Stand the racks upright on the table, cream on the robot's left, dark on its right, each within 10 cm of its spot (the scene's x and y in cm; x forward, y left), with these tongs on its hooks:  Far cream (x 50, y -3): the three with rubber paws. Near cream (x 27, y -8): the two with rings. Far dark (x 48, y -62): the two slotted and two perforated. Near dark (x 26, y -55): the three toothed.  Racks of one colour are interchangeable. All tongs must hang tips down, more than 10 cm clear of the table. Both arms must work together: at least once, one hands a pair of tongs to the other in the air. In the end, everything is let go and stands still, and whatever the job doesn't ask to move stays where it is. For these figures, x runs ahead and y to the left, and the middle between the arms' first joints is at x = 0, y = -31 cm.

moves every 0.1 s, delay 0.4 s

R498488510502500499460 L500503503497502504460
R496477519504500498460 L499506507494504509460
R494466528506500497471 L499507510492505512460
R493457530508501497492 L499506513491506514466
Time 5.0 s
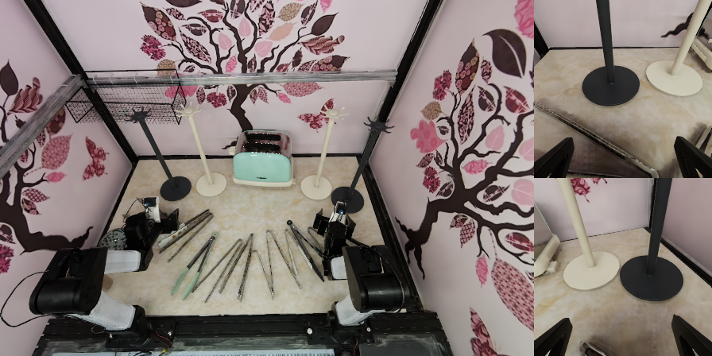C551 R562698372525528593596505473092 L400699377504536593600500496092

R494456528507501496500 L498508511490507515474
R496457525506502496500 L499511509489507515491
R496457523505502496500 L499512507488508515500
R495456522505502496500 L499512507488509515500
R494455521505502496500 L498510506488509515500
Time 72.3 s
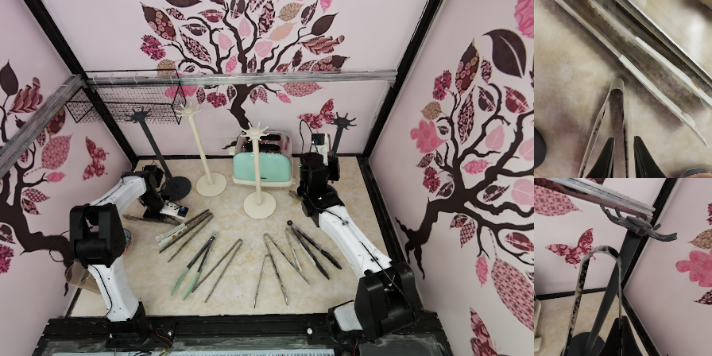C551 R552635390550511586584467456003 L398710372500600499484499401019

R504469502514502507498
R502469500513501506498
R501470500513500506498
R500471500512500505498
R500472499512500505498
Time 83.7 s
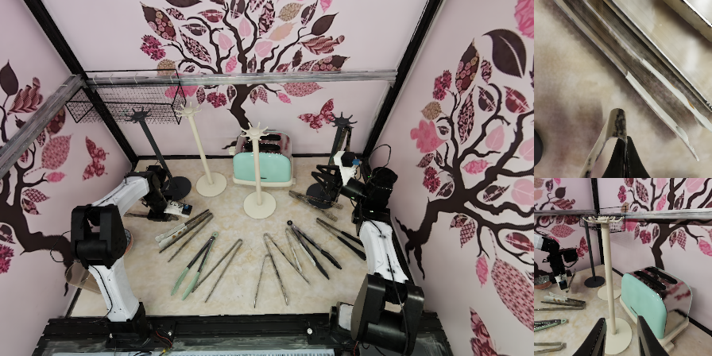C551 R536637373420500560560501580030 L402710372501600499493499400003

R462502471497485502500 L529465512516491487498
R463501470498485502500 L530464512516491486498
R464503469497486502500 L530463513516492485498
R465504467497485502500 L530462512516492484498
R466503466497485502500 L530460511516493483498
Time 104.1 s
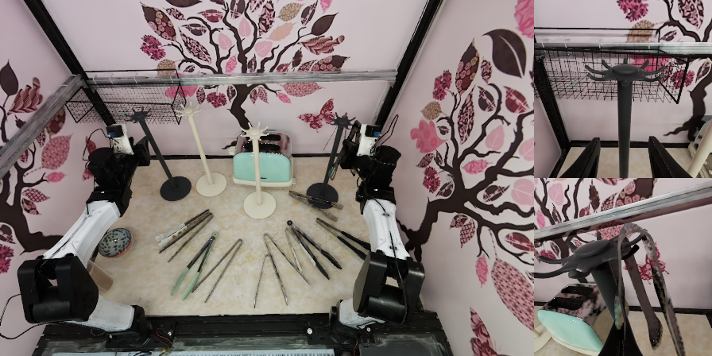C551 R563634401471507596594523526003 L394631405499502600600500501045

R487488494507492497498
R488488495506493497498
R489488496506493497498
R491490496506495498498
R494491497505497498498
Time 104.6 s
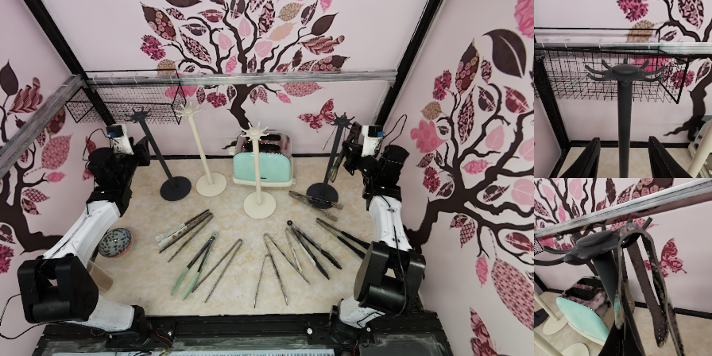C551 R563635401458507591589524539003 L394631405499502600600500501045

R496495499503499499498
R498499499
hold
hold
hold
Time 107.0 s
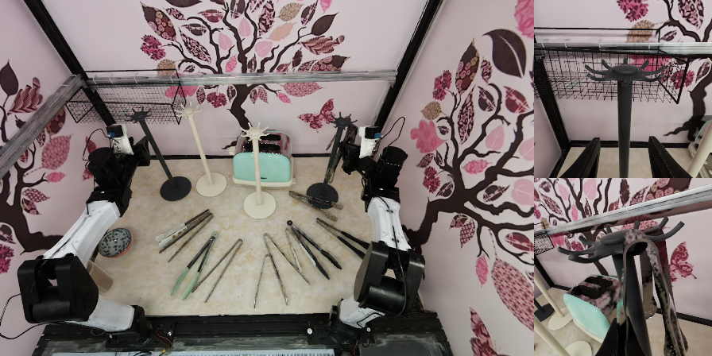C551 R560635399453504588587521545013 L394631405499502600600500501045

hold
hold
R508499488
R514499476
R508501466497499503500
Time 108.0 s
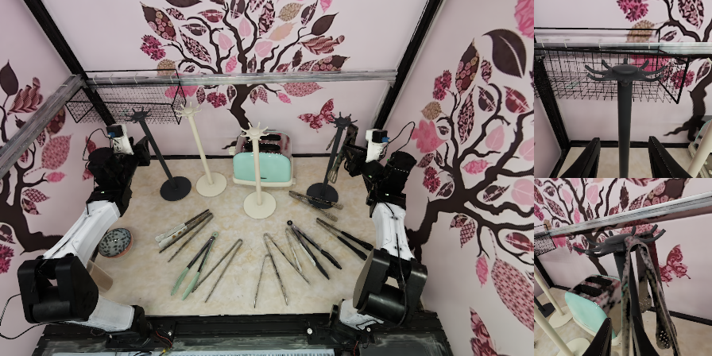C551 R563633393454502589587519545020 L394631405499502600600500501045

R470536491474498515500
R466541491471499515500
R465542491470500514500
R468545491469501512500
R469547491468502510500
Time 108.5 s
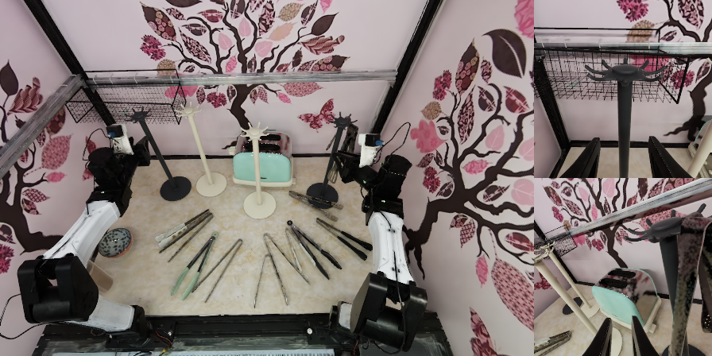C551 R552633385446508584580535549020 L394631405499502600600500501045

R480539492474503507500
R480539490475503505500
R479540489474503505500
R481534490478503504500
R479536487476503503500
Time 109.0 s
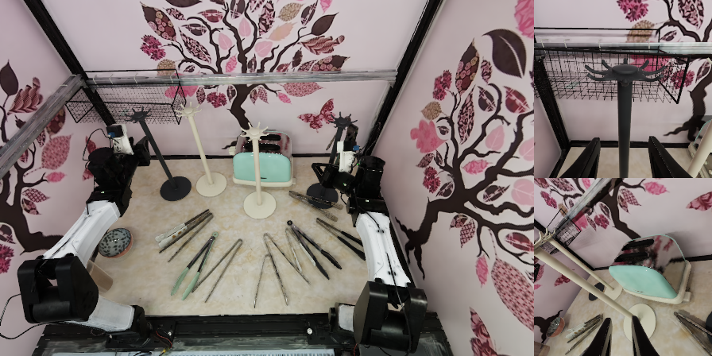C551 R536643382440524576571559538020 L394631405499502600600500501045

R478539486475503501500
R480535487477502501500
R479537484476503500500
R479538483475503498500
R481533484478503498500
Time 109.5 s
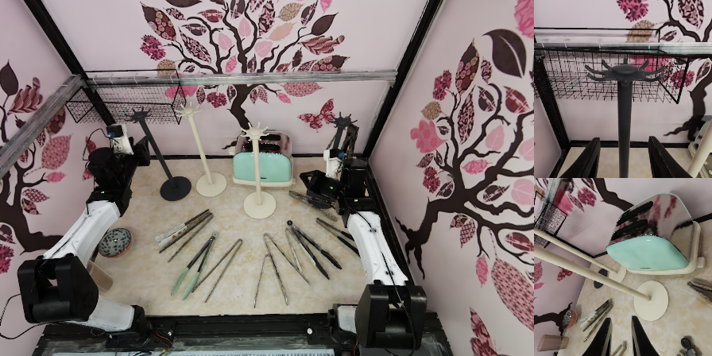C551 R528652379439538570568569523020 L394631405499502600600500501045

R481534482478503496500
R482535480477504495500
R483532481479503495500
R483534478478503493500
R484535476478504492500
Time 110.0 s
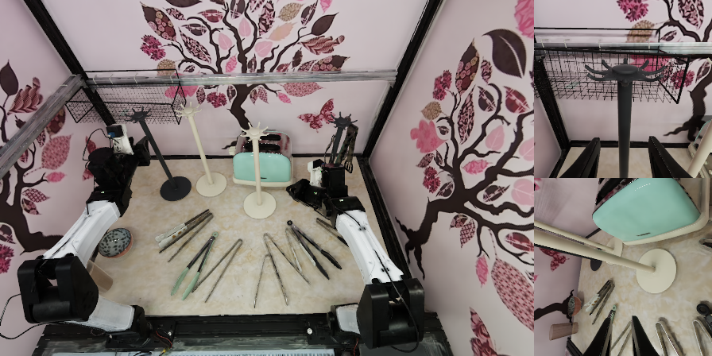C551 R517663373438553558568573506020 L394631405499502600600500501045

R485532477480503492500
R486533473480503490500
R487533471479503488500
R488531472481503488500
R490531469481502487500
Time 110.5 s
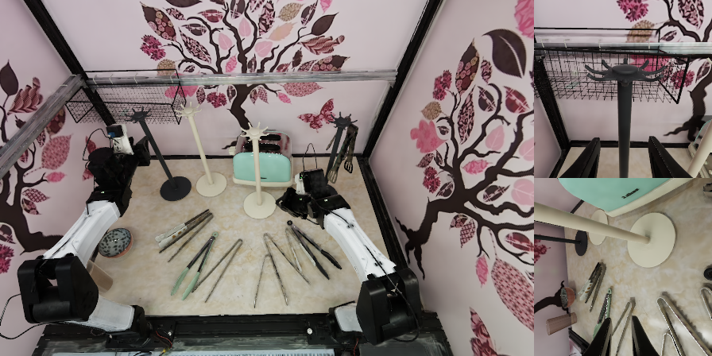C551 R508673365441568544572569491020 L394631405499502600600500501045

R492533466481503485500
R493530468483502485500
R494530465484502483500
R496531463484502481500
R499528466486502482500
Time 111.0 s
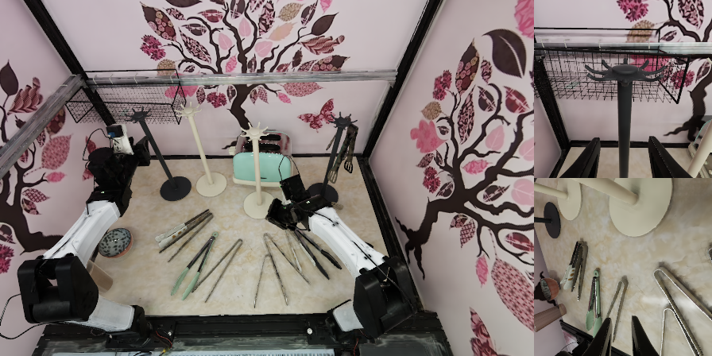C551 R500682355449581529579558479020 L394631405499502600600500501045

R501528464486501480500
R503528462487501478500
R504525465489501479500
R506525463490500478500
R510523466492500478500
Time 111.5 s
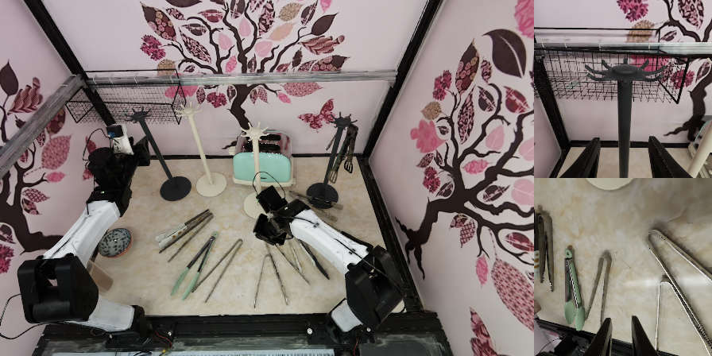C551 R493691342462591514587541474020 L394631405499502600600500501045

R511521467493500478500
R513516475495501482500
R515516482496501484500
R515516486497501486500
R514518487497501486500
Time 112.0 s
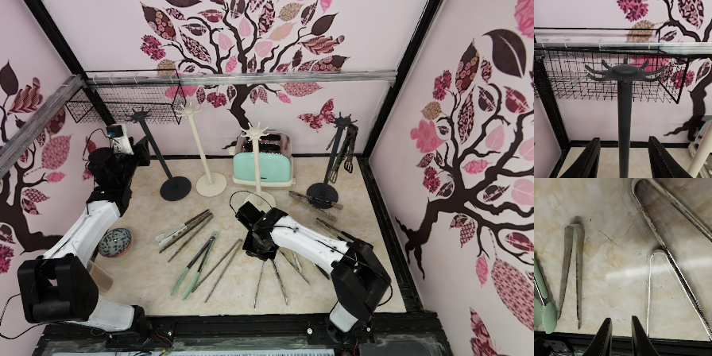C551 R489697331477597505594523475020 L394631405499502600600500501045

R515517486497500487500
R516517487497501487500
R517517488497500487500
R517518487497500487500
R518519487496500487500
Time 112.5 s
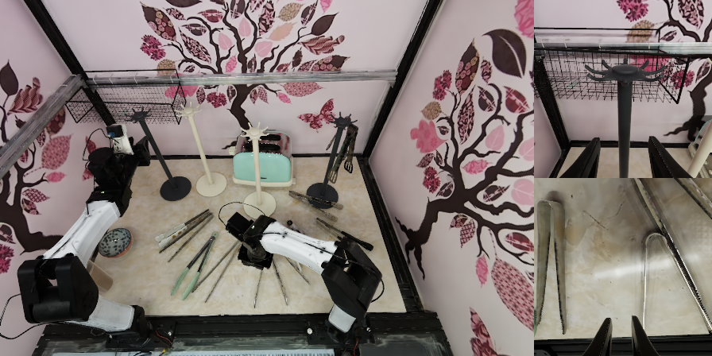C551 R488702325488599502596512476020 L394631405499502600600500501045

R518517487497500488500
R518514490497501489500
R518512491497501490500
R517511493497501490500
R517511493498500490500
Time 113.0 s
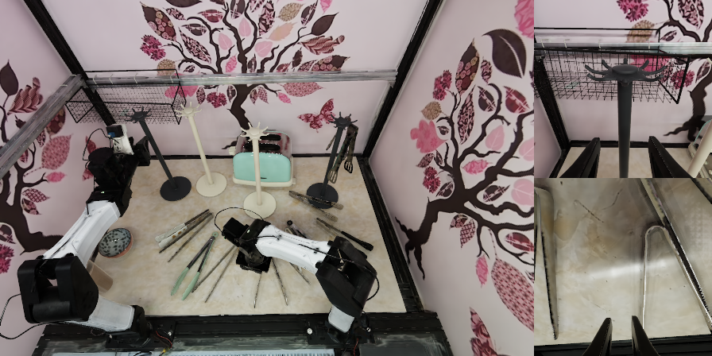C551 R487704322492600501597508477020 L394631405499502600600500501045

R517510493498500490500
R517510493498500491500
R515509493497500492500
R513506494498500493500
R507502497499500496500
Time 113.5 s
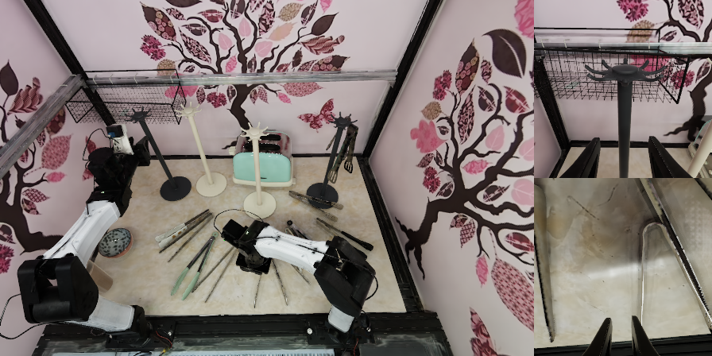C551 R488705322493600501597507476020 L394631405499502600600500501045

R504500498
hold
hold
hold
hold
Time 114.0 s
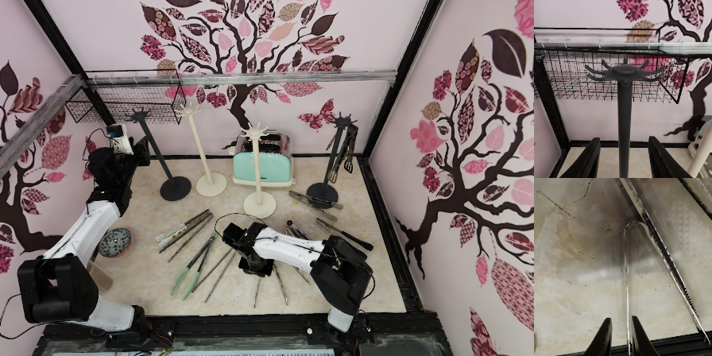C551 R492708320501600500597499476020 L394631405499502600600500501045

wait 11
R502507503500499501500
R505516505500497501500
R505524505500497501500
R501528506
R497525507
R496523507
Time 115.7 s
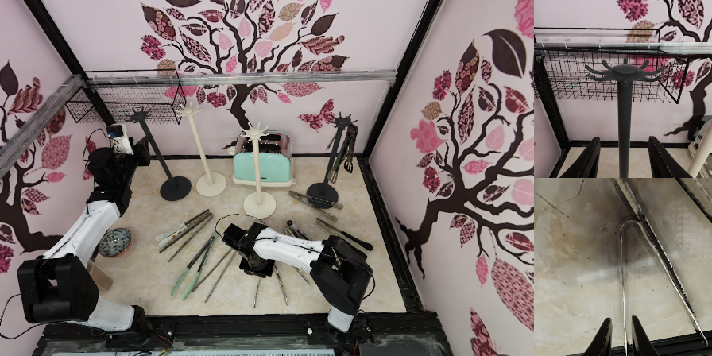C551 R493709320502600499597498477020 L394631405499502600600500501045

R496518506
R497515506
R498510505
R499507504
R500506504
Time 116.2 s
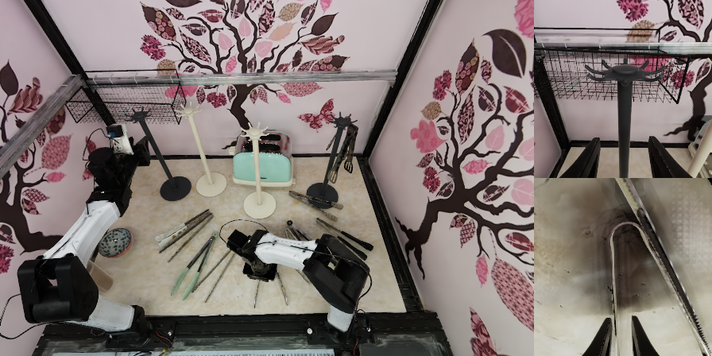C551 R494717320502600499598498479020 L394631405499502600600500501045

R501506503
R502505503
R502504502
R501504502499500499480
R501504502499500499480
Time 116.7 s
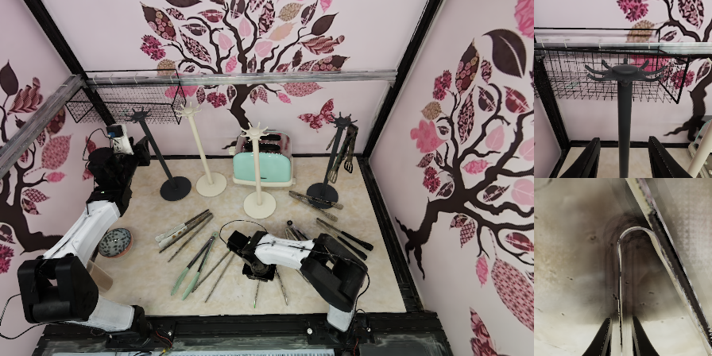C551 R493719320500600500598500479020 L394631405499502600600500501045

R501504501499500499493
R501504501
R501504501
R501504501
R501504501
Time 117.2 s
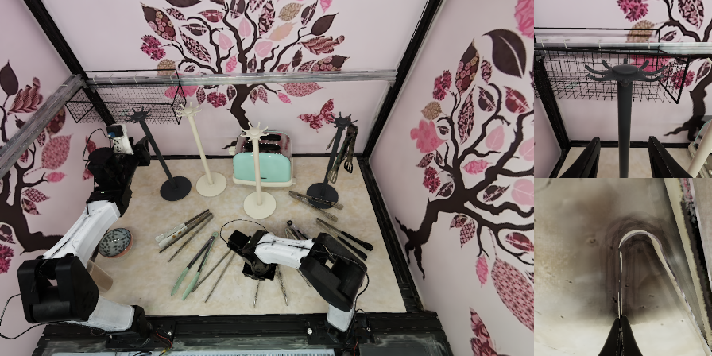C551 R493719321500600500598500480003 L394631405499502600600500501045

R501504501
R501487501
R500471501
R500456508502500499498
R500446515506499501498
R504451526513498501498
R509461535517498500498
R509473533517498499498
R508475538519498499498
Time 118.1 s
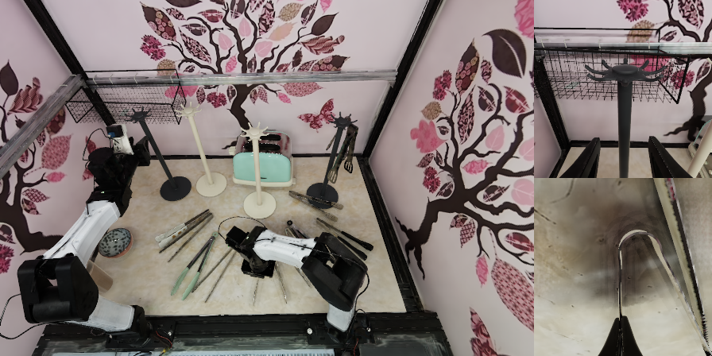C551 R492713322501600500598499480003 L394631405499502600600500501045

R504471543522498500498
R502470542521498502498
R501465546523499502498
R502463548525499501498
R501463545524500501498
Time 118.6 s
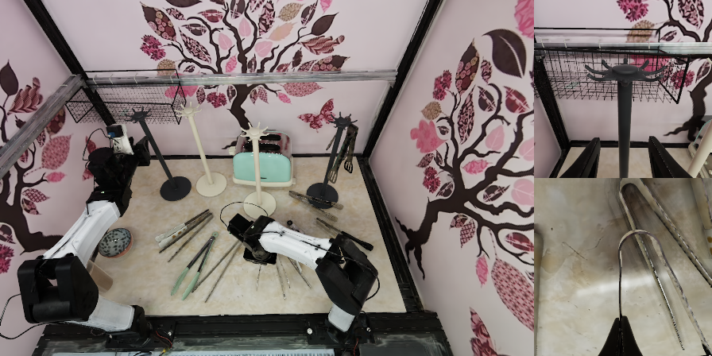C551 R495704332502599514598501481003 L394631405499502600600500501045

R503458550526500501498
R506453555529501500498
R509446560532503499498
R511441561533504498498
R513437560534506498498
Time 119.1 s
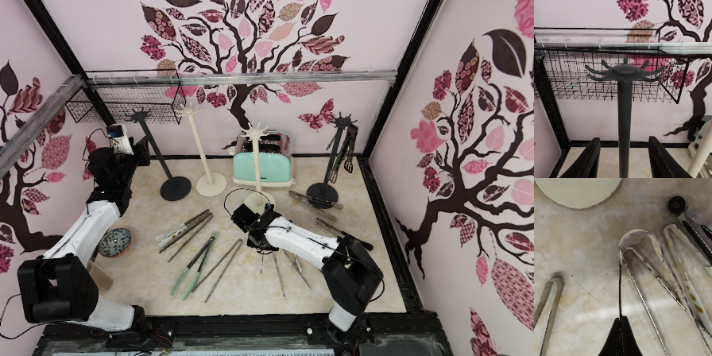C551 R498699345504594534599502483003 L394631405499502600600500501045

R516434558534507497498
R519431555534508497498
R520428553534509496498
R514439539527507498498
R515437536527509499498
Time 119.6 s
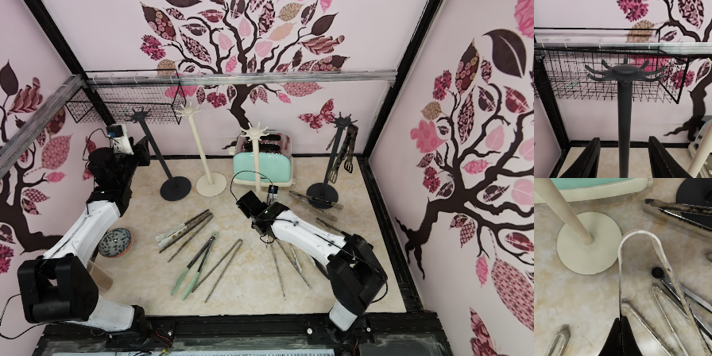C551 R503688363510580559598501481003 L394631405499502600600500501045

R518435535528511498498
R525428538530514498498
R529424539531516498498
R531424535531517498498
R531426531530518497498
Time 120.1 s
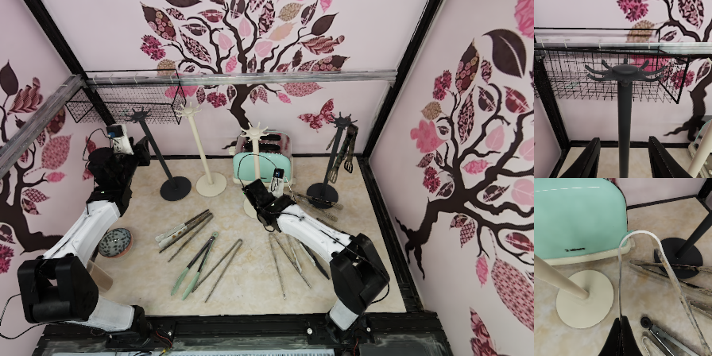C551 R510675378521561576597499474003 L394631405499502600600500501045

R532429526529519498498
R533430523528520498498
R535431518527521500498
R536431514527521501498
R536433509527522502498
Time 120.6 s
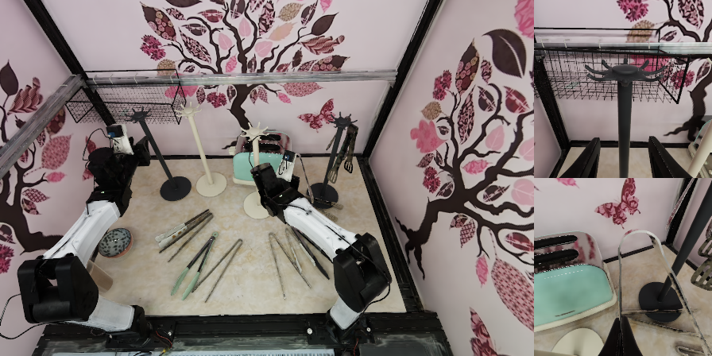C551 R521657390538536585591502459003 L394631405499502600600500501045

R537435505526522503498
R531447505521517504498
R523459504517512504498
R516470503513507504498
R511477504510505504498
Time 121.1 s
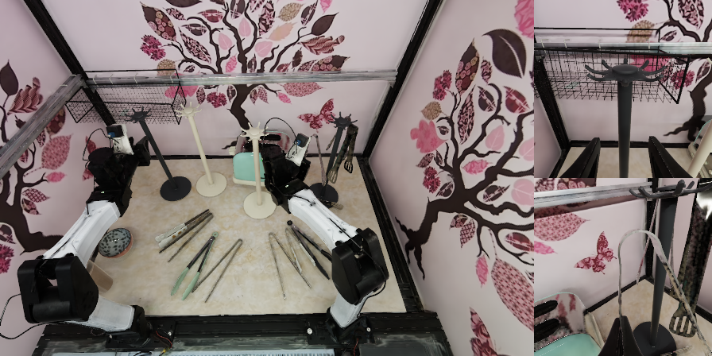C551 R532641396556515581581510442003 L394631405499502600600500501045

R509479504509503504498
R509478504509503504498
R509479504509502503498
R507480504508502503498
R505481503508501503498
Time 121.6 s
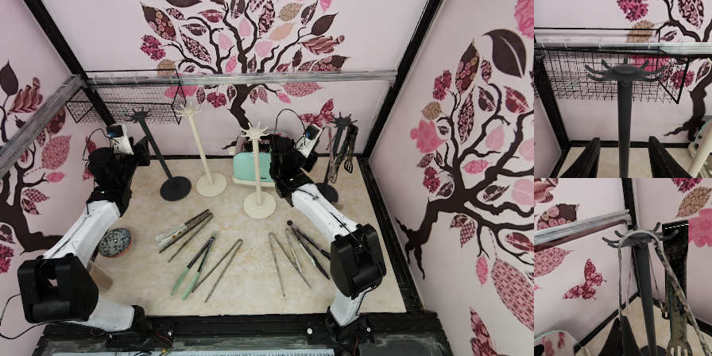C551 R541632399568505573571518432003 L394631405499502600600500501045

R502482502507500503498
R501482500507500503498
R500482500507500503498
R500482500507500503498
R500482500507500503498
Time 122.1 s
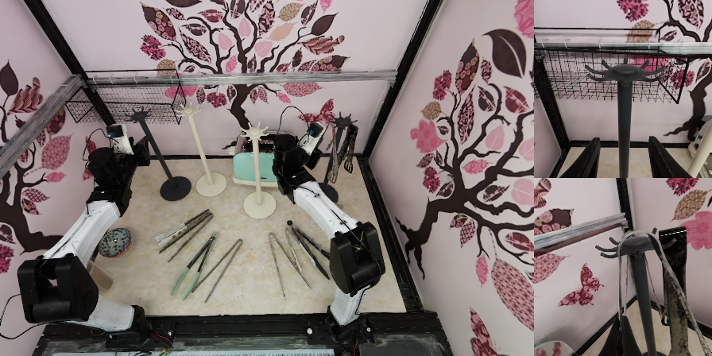C551 R544631400570504571570520431003 L394631405499502600600500501045

R500484500507500503498
R500490500504500502498
R501496500
hold
hold
hold
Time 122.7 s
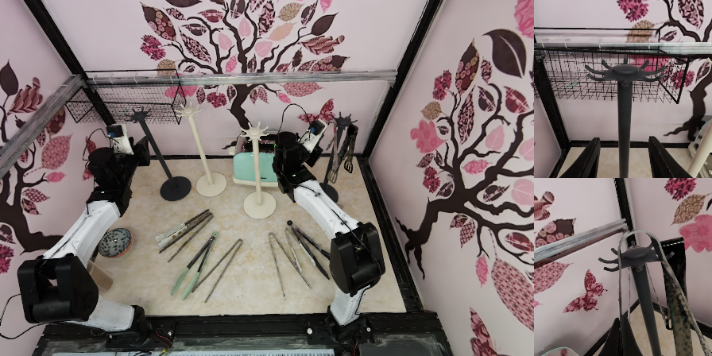C551 R544627400570502572569524432003 L394631405499502600600500501045

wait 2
R501503503500502500498
R502506506500504500498
R505508511500504500498
R507509513500503500498
R511510514
R512508513
R510507513
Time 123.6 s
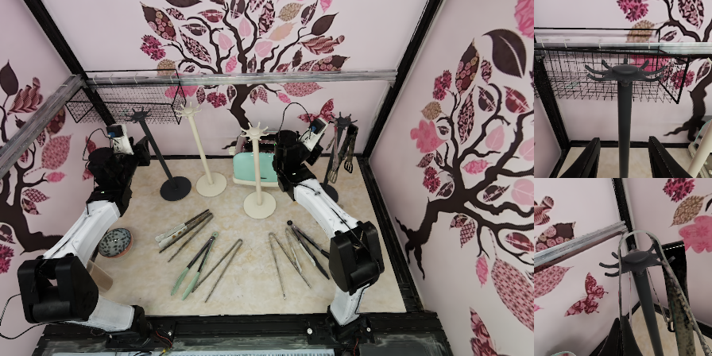C551 R545627402571501571568526431003 L394631405499502600600500501045

R507506512
R503505510
R500506507
R498507505
R498510504
